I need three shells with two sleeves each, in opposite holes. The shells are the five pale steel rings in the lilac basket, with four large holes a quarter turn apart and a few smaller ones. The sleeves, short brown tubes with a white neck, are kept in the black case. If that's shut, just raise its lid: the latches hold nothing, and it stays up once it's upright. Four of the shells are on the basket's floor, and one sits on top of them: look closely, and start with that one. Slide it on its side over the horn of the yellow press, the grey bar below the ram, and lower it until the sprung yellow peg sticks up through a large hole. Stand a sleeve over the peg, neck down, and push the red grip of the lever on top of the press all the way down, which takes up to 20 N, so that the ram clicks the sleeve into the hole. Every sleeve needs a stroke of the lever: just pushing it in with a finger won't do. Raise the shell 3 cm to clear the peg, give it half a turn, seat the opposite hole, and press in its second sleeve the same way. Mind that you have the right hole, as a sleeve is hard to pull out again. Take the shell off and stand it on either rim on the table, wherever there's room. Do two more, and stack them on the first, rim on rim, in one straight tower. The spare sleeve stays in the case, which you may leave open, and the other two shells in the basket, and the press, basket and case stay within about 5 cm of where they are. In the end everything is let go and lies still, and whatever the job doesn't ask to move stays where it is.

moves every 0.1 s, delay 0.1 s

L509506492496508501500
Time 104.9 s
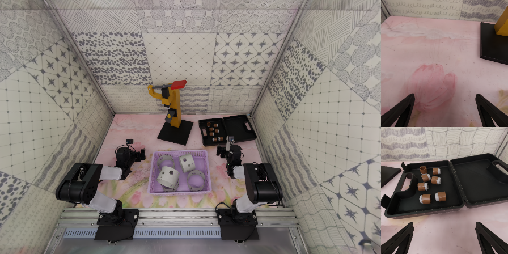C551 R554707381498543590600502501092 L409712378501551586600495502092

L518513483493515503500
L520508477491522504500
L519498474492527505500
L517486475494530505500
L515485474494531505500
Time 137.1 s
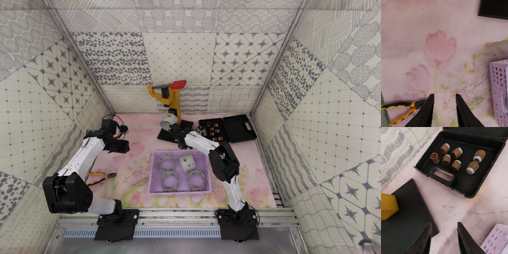C551 R504699389535573558564527428038 L403689364505595532599500485033

R542504496481508517500
R542504497481508517500
R542502498481507518500
R540498501482507518500
R526496499487503513500
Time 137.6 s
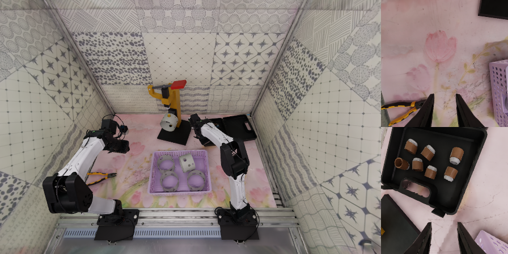C551 R523702391523591535544522413038 L403689364505595532599500485033

R525499499486503512500
R528507497483503512500
R522508497485502510500
R532511497482504511500
R534511494480505513500
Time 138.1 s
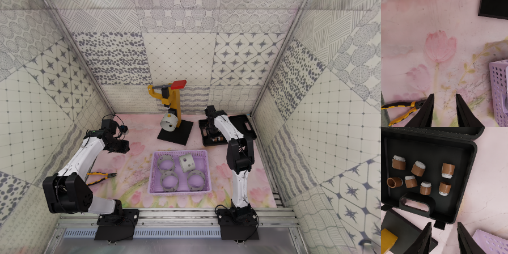C551 R535700395508597522532518407038 L403689364505595532599500485033

R524509494484503510500
R523512497488503507500
R517513498491501504500
R513512505494501504500
R514512506496501503500
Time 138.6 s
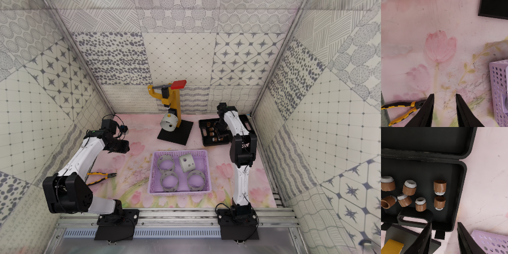C551 R545702398498599511522511403038 L403689364505595532599500485033

R516511505496502502500
R515509503497501501500
R511509503497500500500
R509509501497500500500
R508508501497500500500
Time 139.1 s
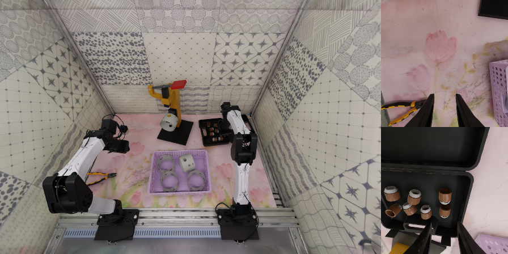C551 R549704402495599511518512402038 L403689364505595532599500485033

R509508501497499500500
R510508501497499499500
R510508501496499499500
R508508498496499499500
R506508496496498499500
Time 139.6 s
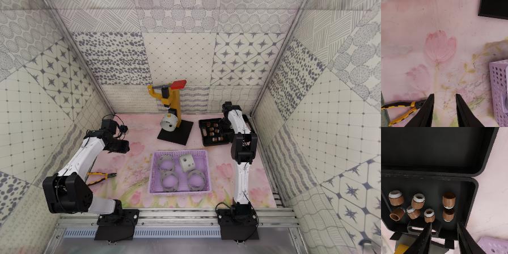C551 R551705404494599512517513402038 L403689364505595532599500485033

R505507494496498499500
R504507494496498499500
R504507494496498499500
R504507494496499499500
R504507494496499499500
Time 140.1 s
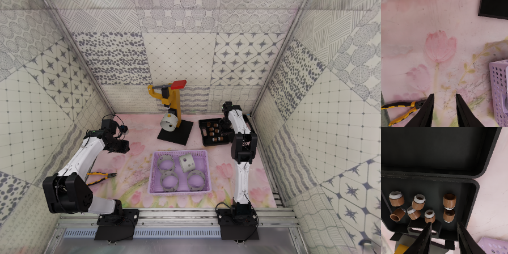C551 R551705404494599511517512402038 L403689364505595532599500485033

R503506496497499499500
R502503498
hold
R501498501
R501498501
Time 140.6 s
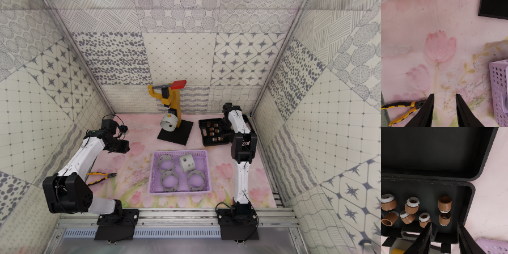C551 R552707402494600507519508402038 L403689364505595532599500485033

R501498502
R501498501
R500498501
hold
hold
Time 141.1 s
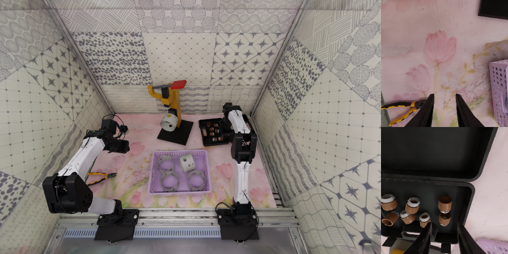C551 R552707403495600507519508402038 L403689364505595532599500485033

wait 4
R501502504502502500500
R501504507503503500500
R503512507502503500500
R504520506501504500500
R504526502499503500500
R504528500498503500500
R503527499497503500500
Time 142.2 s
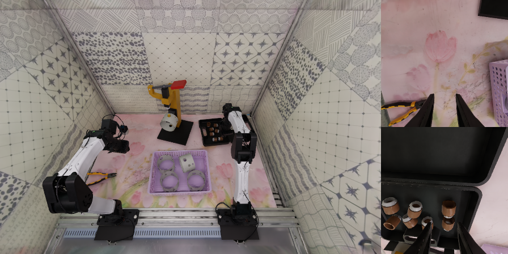C551 R553711404495599510517511402038 L403689364505595532599500485033

R502526498497503500500
R502524497497502500500
R502522496497502500500
R502520497497502500500
R502520497497502500500
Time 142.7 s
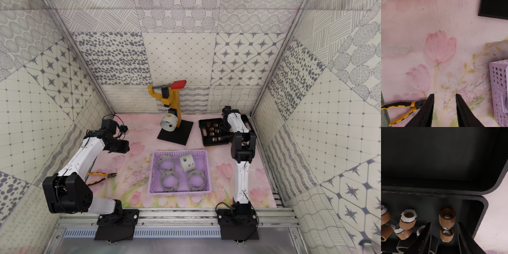C551 R553716404495600509517509402038 L403689364505595532599500485033

R502521496497502500500
R502519495497502500500
R502516496497502500500
R502513497497502500500
R502511497497502500500
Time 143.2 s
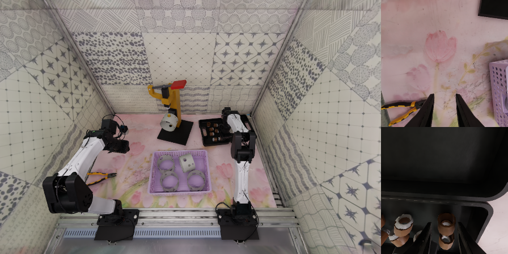C551 R553718404495600508517509402038 L403689364505595532599500485033

R502511497498502500500
R502509497
R502508498
R502506498
R501504499
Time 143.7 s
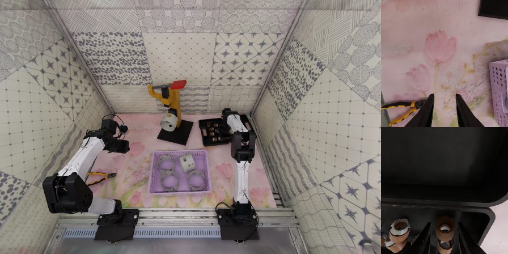C551 R553720404496600507515508401038 L403689364505595532599500485033

R500503498
hold
hold
R499498501
R500498501
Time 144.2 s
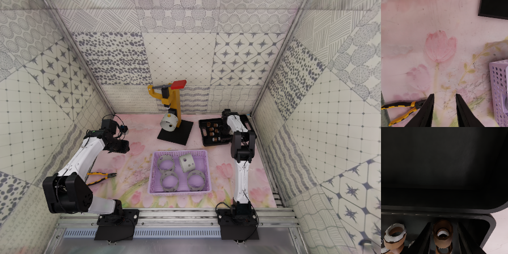C551 R554721403496600506515506401038 L403689364505595532599500485033

R500498501
R500498501
R500498501
R500498501
R500498501
R500498501
R500498501
R500498501
R500498501
R500498501
R500498501
R499498501500500500462
R499498501500500500462
R500498501500500500475
R500500500500500500475
R500502498499500500475
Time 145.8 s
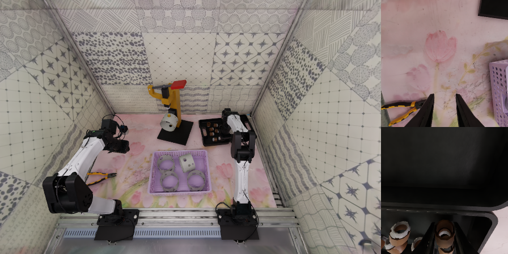C551 R554720404496600507515508401026 L403689364505595532599500485033

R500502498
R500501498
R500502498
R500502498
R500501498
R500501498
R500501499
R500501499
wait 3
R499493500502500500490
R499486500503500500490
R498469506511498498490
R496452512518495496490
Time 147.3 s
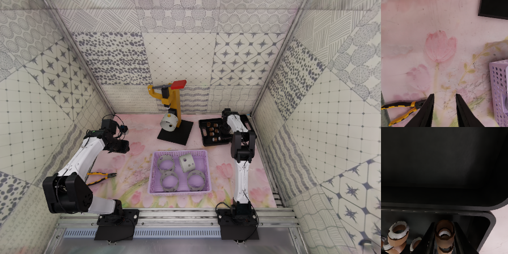C551 R554721403496600506515507401026 L403689364505595532599500485033

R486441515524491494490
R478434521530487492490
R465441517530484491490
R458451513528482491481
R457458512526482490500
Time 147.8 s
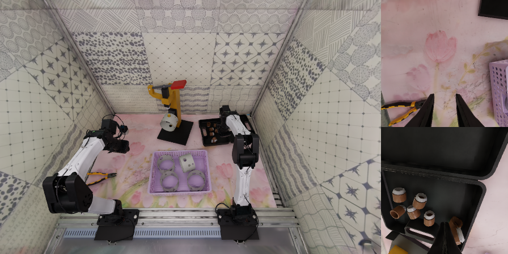C551 R548706403501596526527525407000 L403689364505595532599500485033

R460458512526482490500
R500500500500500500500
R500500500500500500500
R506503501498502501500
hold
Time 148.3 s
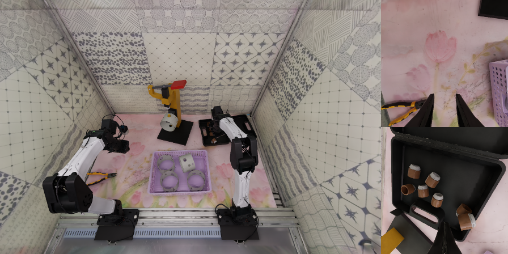C551 R539703403503593536539532414000 L403689364505595532599500485033

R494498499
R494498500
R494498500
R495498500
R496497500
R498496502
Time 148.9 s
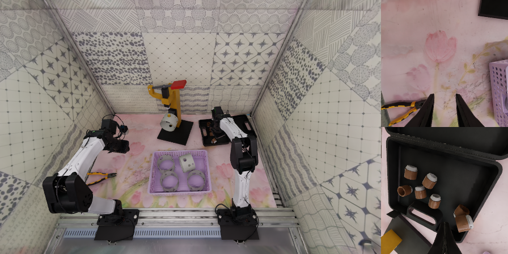C551 R539704402504594534539530413000 L403689364505595532599500485033

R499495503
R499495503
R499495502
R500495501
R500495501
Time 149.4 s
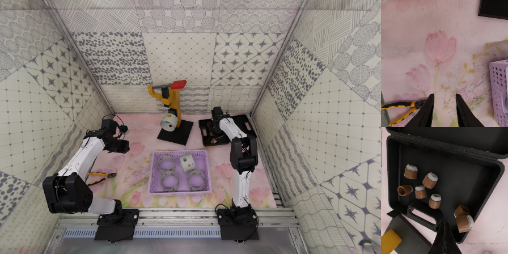C551 R539704403503594535540531414000 L403689364505595532599500485033

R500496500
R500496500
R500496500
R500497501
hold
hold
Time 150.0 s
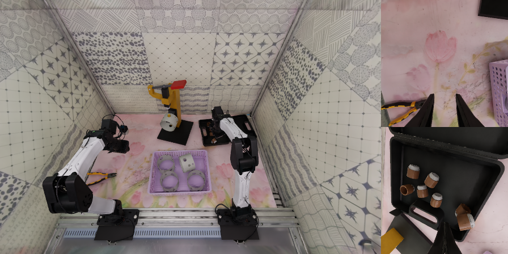C551 R539703403503593536539532414000 L403689364505595532599500485033

hold
R500500500499480492536
R500500500499459484536
R500500500498442478524
R500500500498432474500
R500500500497428472500
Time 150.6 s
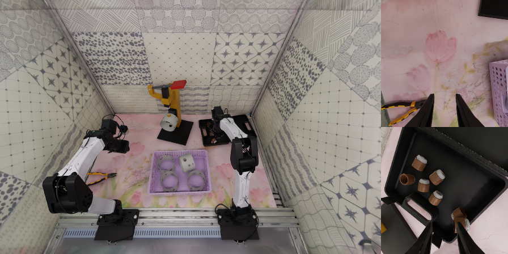C551 R539703402502593536570524433036 L403689364505595532599500485033

R501500500497425471500
R501500500497424471500
R501500501497424471500
R501500501496424471500
R501500501496424471500
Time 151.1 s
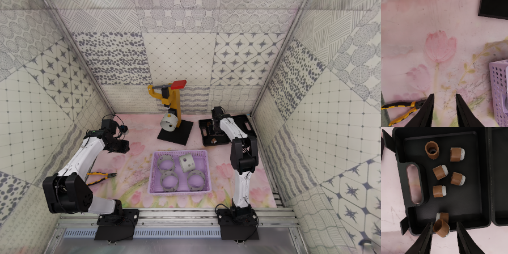C551 R539703402501594535599495512036 L403689364505595532599500485033

R496502494494443483500
R493506487492462494500
R491508483490479502500
R490507484490488506500
R491506486491493506500
